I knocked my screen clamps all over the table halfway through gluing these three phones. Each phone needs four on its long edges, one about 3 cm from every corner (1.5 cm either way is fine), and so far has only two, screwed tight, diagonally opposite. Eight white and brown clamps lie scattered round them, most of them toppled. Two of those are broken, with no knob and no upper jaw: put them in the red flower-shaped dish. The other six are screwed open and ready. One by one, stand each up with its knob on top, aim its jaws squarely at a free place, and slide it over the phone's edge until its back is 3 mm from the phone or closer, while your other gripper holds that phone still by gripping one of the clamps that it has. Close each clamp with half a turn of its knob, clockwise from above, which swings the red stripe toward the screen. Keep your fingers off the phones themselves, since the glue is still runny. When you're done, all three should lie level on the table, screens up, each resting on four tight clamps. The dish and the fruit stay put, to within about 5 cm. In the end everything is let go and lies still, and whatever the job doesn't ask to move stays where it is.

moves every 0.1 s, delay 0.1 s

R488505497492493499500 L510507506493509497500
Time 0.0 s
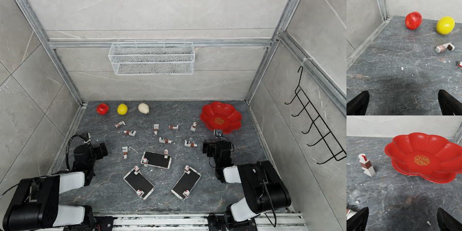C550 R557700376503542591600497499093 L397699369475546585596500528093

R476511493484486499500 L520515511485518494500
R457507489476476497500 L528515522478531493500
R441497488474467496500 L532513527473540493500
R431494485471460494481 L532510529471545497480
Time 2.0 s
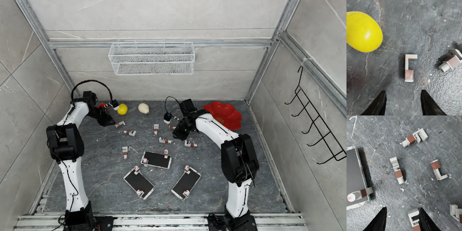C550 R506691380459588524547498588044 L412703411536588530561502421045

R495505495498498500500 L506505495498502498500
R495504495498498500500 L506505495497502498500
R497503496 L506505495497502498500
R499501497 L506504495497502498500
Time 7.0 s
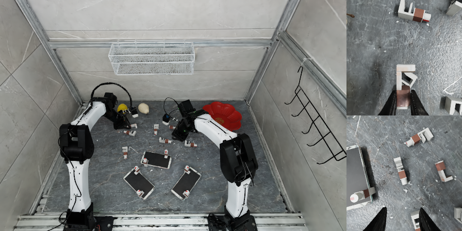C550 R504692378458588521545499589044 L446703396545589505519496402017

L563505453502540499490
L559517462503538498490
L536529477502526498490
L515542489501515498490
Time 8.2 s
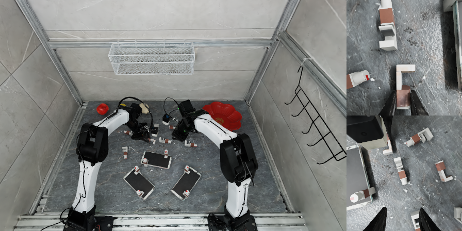C550 R504692378458588521545499589044 L467714385545589490475502403017

L496502492496501499490
L497502492496500499490
L498502493497500499490
L499501494
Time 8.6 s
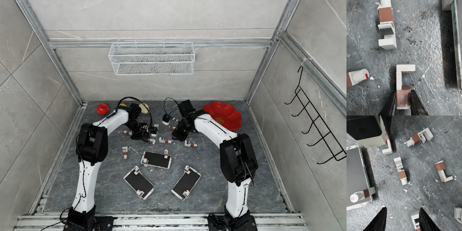C550 R504692378458588521545499589044 L466715384545588489475501403017

L500499497
L500499498
hold
hold
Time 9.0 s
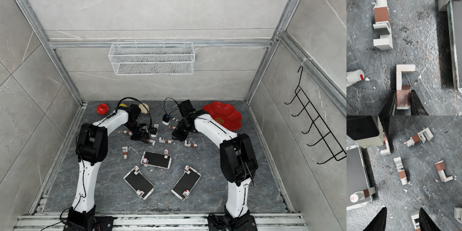C550 R504692378458588521545500589044 L466715383546588488475500403017

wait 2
L500499500500500500528
L500499500500500500528
R500498500 L500499499500500500523
R501497500 L499498500
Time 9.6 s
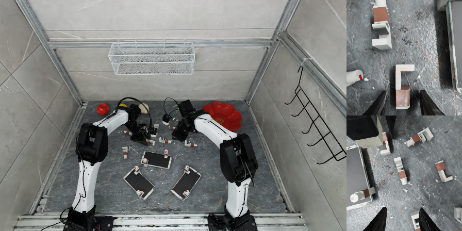C550 R504692378458588521545500589044 L466715383546588487475499403043

R501497500 L498487500
R501497500 L498475500
R499497500 L494462500
R498497500 L492451501505500498500
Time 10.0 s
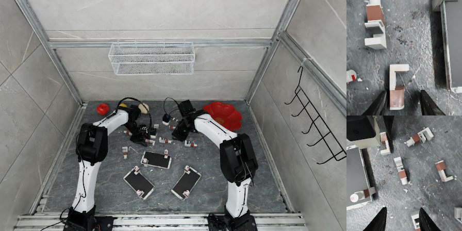C550 R504692378458588521545500589044 L465714381545588484475495403043

R487497505501498501500 L485447489506499498500
R476496509502496501500 L479450475504499499500
R457503508500493500500 L476459462
R444508505498491499500 L477467459
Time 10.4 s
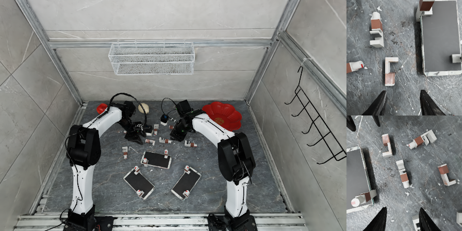C550 R499694379458589519541500591044 L460700374546588487476498403043

R434512504497489499500 L478474461
R430514504497489499500 L479475464
R438513508499492500500 L483478472503501499500
R446512511501494501500 L486481478503501499500
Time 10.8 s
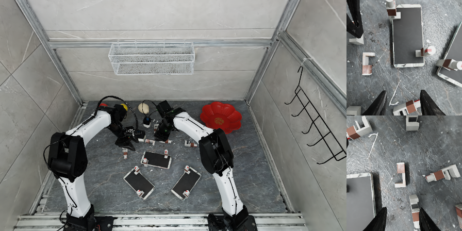C550 R475700381456589511527501596044 L453693361546588486476497403043

R469512510501498502500 L492487488503502499500
R486513511 L496492494
R498507508 L499499501
R499501509502502502500 L500505506
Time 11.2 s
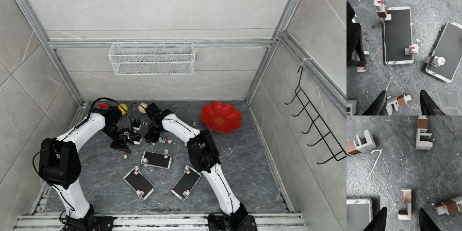C550 R467705381456589509524501597044 L451691358546588487475498403043

R500499508502502502500 L500504506
R501500508502502502500 L500504506
R501500507 L500504505
R501498507501502502500 L500503504
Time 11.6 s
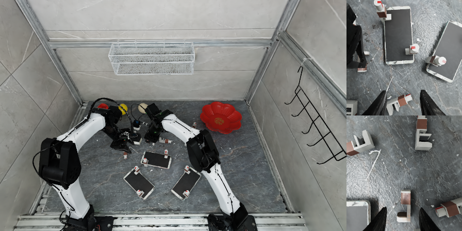C550 R467706382456589510524501597044 L451691358546588487474499403043

R500496506 L500503504
R500497504 L500503504
R500497503 L499503504
R501498502 L499503503
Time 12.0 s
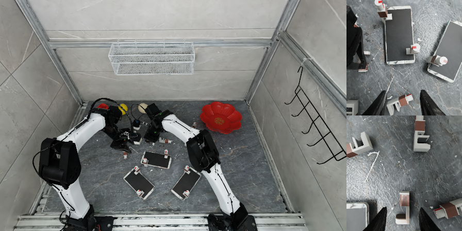C550 R466705383455588511525500597044 L451692359546588488474500403043

R501498501 L500502502
hold
hold
hold
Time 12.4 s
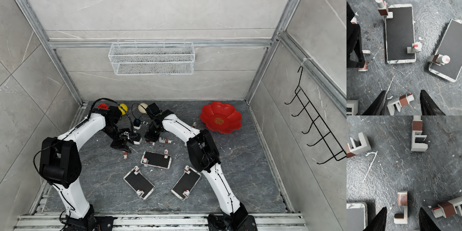C550 R466705383454588511525500597044 L451692359546588488474500403043

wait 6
R496506502501500500500
R492514504502500501500
R490523505
R490532505
R493534501499500498500
R495532498498500497500
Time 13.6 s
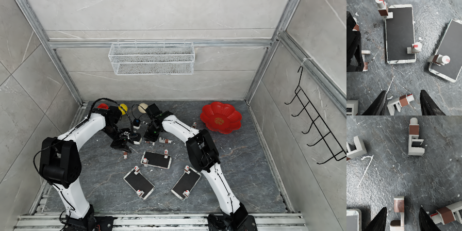C550 R465709385453587514526499597044 L451692359546588488474500403043

R496524496498499497500
R497517496
R496514496
R496513496
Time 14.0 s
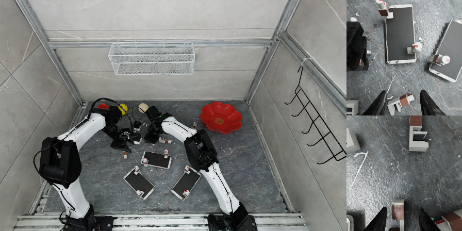C550 R465712385453588513526500597044 L451692359547588488474500403043

R497513496
R497513496
R497512496
R499510497
R500505499
R502501501
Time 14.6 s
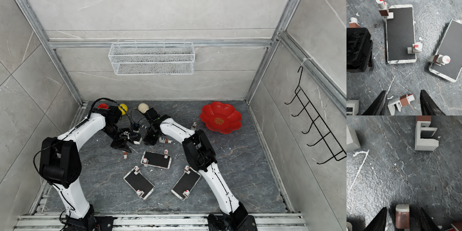C550 R464715383454588511525501597044 L451692359547588488474500403043

R502499502
R501499502
R501499501
R501499501
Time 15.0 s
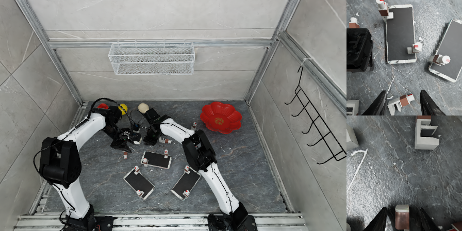C550 R464715384455588512525500597044 L451692359547588488474500403043

hold
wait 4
R501499501500500500460
R501499501500501500460
R501499501500501500476
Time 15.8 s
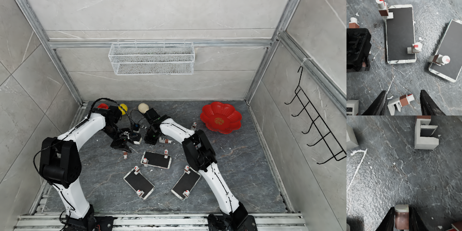C550 R464715384455588512525500597017 L451692359547588488474500403043

R501499500500500500484
R500499500500500500484
R500499500500500500484
R502494498499500499490
R504489495498500498490
R509465495499501498490
R512440497501503499490
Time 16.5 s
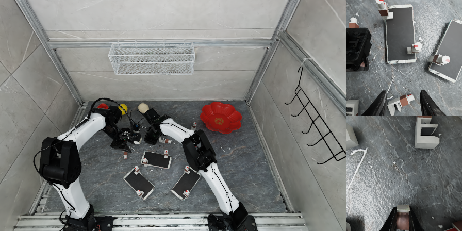C550 R465715383456589510525501597017 L451692359547588488474500403043

R525419506504510501490
R535401515507517504490
R555413529508523506490
R570436540509527508490
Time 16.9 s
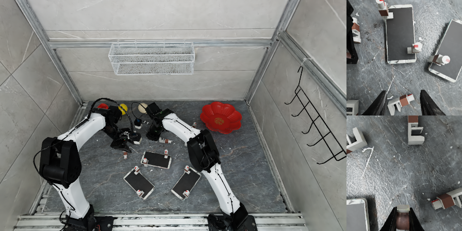C550 R472697386458589517535499593017 L451692359547588488474500403043

R581468539505527505490
R583490536502525503490
R578493534502523502490
R575486532504521503490
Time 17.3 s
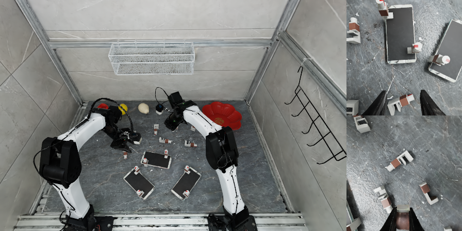C550 R501696397464589527560500580017 L451692359547588488474500403043

R574476531506520503490
R574471532507520503490
R576478531504520502490
R576490528500520500490
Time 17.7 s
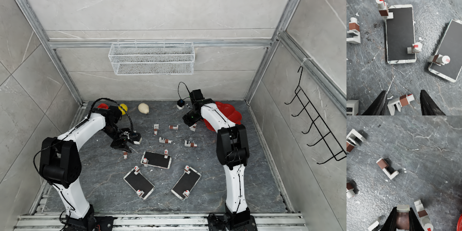C550 R527696406471589534577500564017 L451692359547588488474500403043

R577490528500520500490
R576493529500520500490
R575502531501520500490
R574508533502520500490
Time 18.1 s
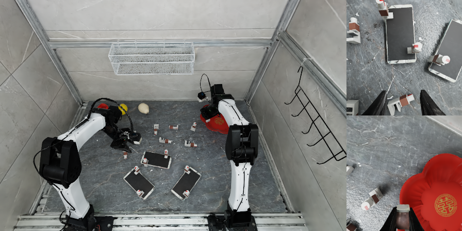C550 R554693416480589542589499545017 L451692359547588488474500403043

R558527532504519500490
R543543531506517500490
R519545520504511501490
R501543511502505502490
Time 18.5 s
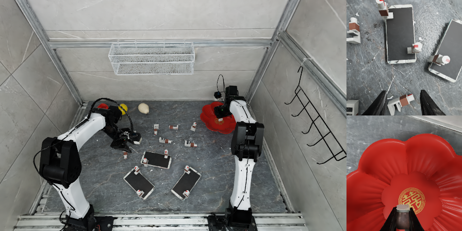C550 R571705423488588545596498528017 L451692359547588488474500403043

R495527506
R495512505502501501490
R495502507503500501490
R495499506
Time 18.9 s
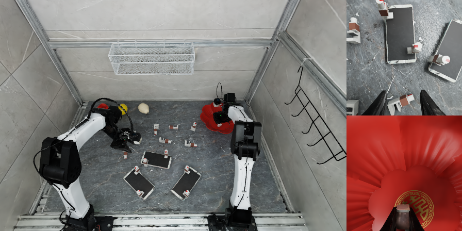C550 R571713422488589544596500527017 L451692359547588488474500403043

R495500505
R495501504
R495500504
R495499504
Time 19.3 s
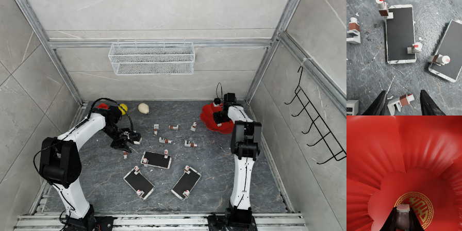C550 R571713422488589545596499527017 L451692359547588488474500403044

R495500503
R495500502
R496501501
R497501500
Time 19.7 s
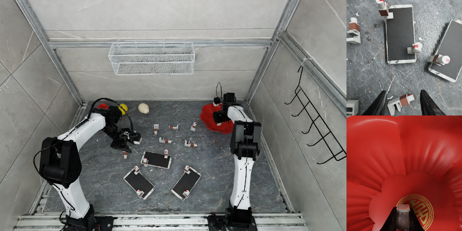C550 R570713423488588546596499527017 L451692359547588488474500403044

hold
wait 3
R500502499
hold
hold
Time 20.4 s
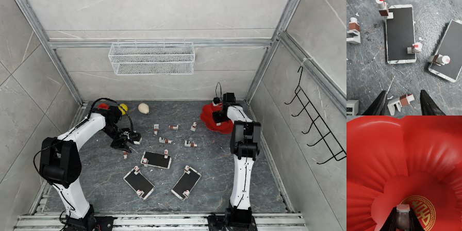C550 R570713423487588546596500527017 L451692359547588488474500403044

hold
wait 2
R500499500500500500528
R500499500500500500528
R500493496499500500523
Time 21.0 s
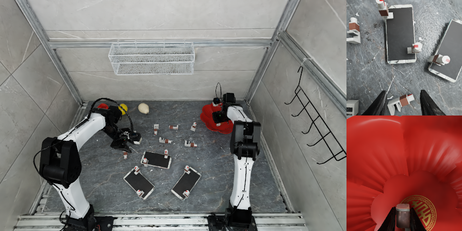C550 R570713423487588545596500527043 L451692359547588488474500403044

R500486493
R500466491500500499500
R499446489502500498500
R483430484505503496500
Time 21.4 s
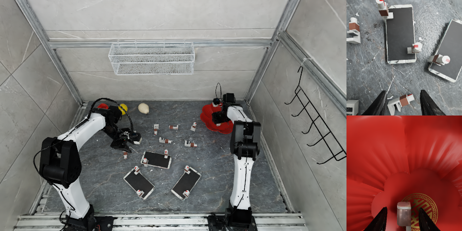C550 R570714421487590542596502527043 L451692359547588488474500403044

R469415482509505494500
R447414486516509495507
R434427490518513496507
R431452489517517498514
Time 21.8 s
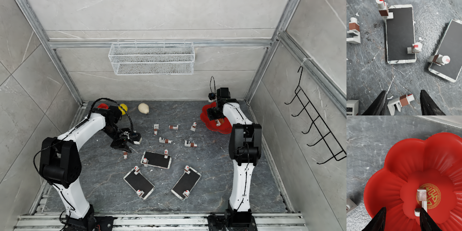C550 R553694416491586550597496525050 L451692359547588488474500403044

R434468490515520500511
R439479488514522501517
R441478489515524503511
R441491491515524503515
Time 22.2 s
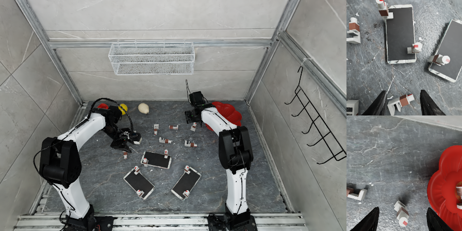C550 R526694409498583556599493514071 L451692359547588488474500403044

R441508492514523503509
R447517497512522505505
R453526502509521506500
R477519508507517506500
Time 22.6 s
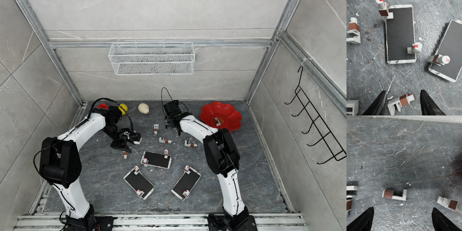C550 R503702403503579561600496500079 L451692359547588488474500403044

R495502516507513507500
R507489516507510505500
R512488514506508502500
R511490511505506500500
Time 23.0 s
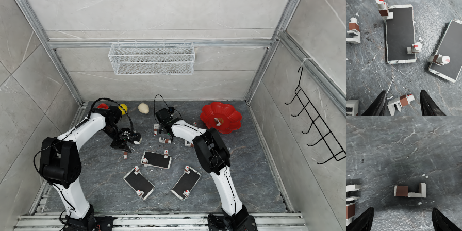C550 R500708403504579561600500493079 L451692359547588488474500403044

R510490509504505500500
R509490509504504499500
R509490509504504499500
R509490509504504499500
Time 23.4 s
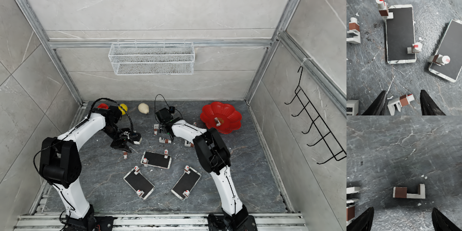C550 R500708404504579561600501492079 L451692359547588488474500403044

R510490509504504499500
R508490508504503499500
R506491507504503499500
R502492504503501499500
R500493502
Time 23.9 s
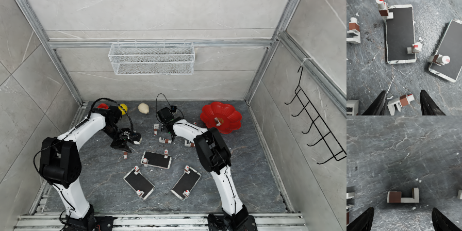C550 R503707405507578563599499489079 L451692359547588488474500403044

R498494501
R498494501
R498495500
R498495501
R498495501
R499495501
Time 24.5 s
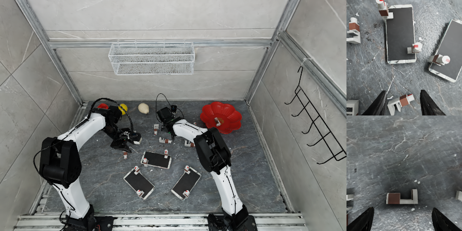C550 R503706406508577563599499489079 L451692359547588488474500403044

R499496500
R500498499
R500498500
R500498500
R500498499
R500498499
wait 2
R500498499
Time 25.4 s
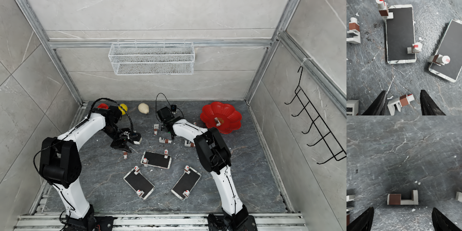C550 R502706406508577564599499489079 L451692359547588488474500403044

hold
hold
hold
hold
R500503499
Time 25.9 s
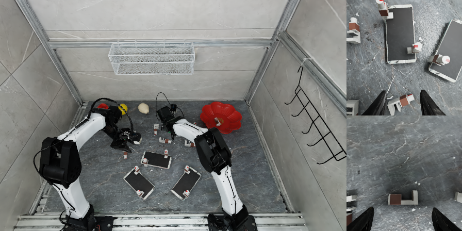C550 R502705406507576564599500489079 L451692359547588488474500403044

R500503499
R500503499
R499508504500500501500
R498514509501500502500
R496519514502500502500
R496525518502500502500
R498531515
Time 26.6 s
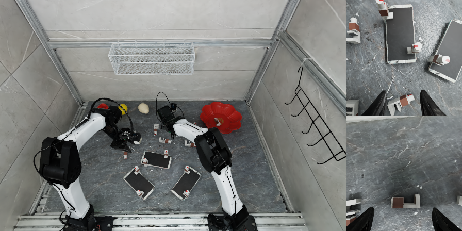C550 R501704409505574567599503489079 L451692359547588488474500403044

R499534511497500499500
R499529507497499498500
R498522505497499499500
R499522501497499499500
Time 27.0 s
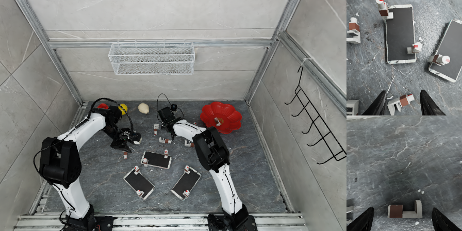C550 R502708410506574567599502489079 L451692359547588488474500403044

R501526498496500498500
R501526498496500498500
R502526498495500498500
R501526498495500498500
R501526498495500498500
R502526498495500498500
R501526498495500498500
R501523498496500498500
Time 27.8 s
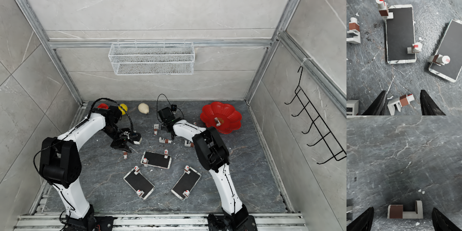C550 R502711410507575565599501489079 L451692359547588488474500403044

R501514499
R500502501
R500496502
R500496502
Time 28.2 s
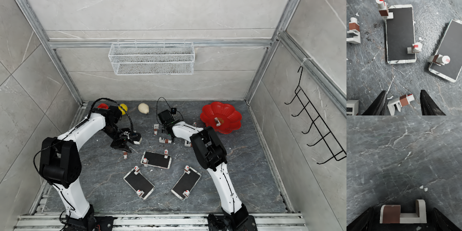C550 R503716409508577563599499489079 L451692359547588488474500403044

R499496502
R499496501
R499496501
R499498500
R499498500
R499498500
R499498500
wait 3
R501499500500500500460
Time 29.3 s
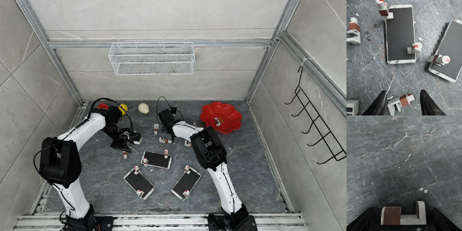C550 R503715410507577564599500489079 L451692359547588488474500403044

R501499500500500500460
R500499499500500500460
R500499499500500500460
R500499499500500500460
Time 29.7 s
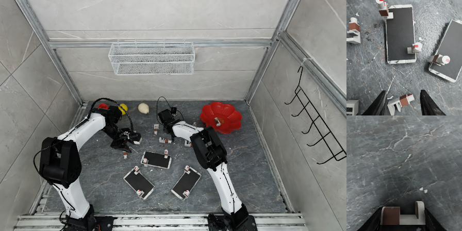C550 R503715410507577564599500489054 L451692359547588488474500403044

R501499500500500500460
R502496498498500499490
R503493496496500498490
R508471498498500501490
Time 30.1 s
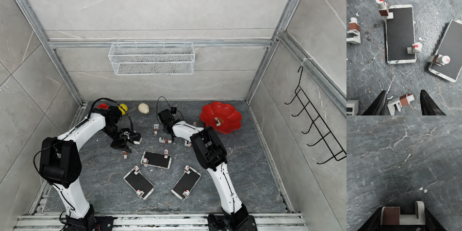C550 R503715409508578562599499489054 L451692359547588488474500403044

R512450501501500503490
R537442503501501503490
R558436507502501503490
R575438513503505501490
